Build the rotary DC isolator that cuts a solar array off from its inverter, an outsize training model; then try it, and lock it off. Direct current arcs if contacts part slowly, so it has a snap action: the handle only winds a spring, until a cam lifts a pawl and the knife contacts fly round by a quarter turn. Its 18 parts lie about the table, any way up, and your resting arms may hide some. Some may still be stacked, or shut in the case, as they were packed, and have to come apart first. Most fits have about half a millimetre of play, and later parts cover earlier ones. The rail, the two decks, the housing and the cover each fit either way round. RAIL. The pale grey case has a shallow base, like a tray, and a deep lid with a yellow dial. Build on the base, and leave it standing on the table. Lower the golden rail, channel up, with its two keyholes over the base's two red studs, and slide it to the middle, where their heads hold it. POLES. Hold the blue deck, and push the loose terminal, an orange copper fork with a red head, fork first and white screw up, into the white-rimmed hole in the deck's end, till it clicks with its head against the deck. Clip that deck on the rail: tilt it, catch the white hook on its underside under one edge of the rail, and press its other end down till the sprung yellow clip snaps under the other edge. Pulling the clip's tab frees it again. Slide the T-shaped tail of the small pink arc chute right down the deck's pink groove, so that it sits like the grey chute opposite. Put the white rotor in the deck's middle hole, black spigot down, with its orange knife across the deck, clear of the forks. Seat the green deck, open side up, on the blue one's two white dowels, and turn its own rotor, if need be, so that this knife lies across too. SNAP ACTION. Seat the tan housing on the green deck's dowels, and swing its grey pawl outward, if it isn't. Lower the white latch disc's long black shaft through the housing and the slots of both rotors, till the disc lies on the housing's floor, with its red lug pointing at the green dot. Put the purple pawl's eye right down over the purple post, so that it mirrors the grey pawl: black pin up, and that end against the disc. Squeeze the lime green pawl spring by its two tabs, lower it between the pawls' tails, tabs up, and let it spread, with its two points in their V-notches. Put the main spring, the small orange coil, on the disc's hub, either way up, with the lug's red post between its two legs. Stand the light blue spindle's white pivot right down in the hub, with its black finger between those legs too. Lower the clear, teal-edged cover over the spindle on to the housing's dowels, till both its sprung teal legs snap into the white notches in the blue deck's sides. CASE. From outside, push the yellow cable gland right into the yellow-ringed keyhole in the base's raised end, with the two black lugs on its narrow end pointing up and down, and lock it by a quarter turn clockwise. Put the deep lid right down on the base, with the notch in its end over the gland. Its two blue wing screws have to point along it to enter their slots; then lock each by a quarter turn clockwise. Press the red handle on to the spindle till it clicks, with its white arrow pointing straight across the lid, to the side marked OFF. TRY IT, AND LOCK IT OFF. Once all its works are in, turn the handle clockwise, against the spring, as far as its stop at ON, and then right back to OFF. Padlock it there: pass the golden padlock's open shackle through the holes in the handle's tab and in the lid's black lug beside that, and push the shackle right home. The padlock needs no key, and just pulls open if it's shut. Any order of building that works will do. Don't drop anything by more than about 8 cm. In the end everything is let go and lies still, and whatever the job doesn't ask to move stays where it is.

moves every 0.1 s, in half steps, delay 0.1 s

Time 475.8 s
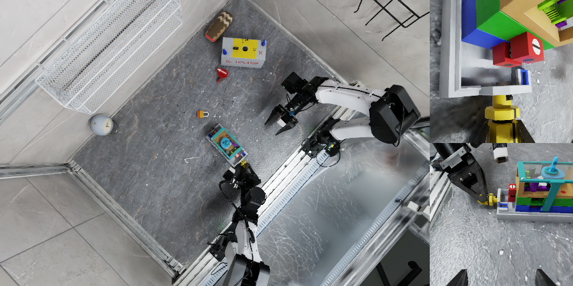C585 R559710282437542435428499569060 L536727244502557582553430548023

L478496515504490502490
L478496515504490502490
L478496515504490502490
L480496514503490503490
L478496512503490503490
L478496512503490503490
L484496509501492501490
L490496504500496500490
L490496504
L493496501
L497494497500498500490
L499494496
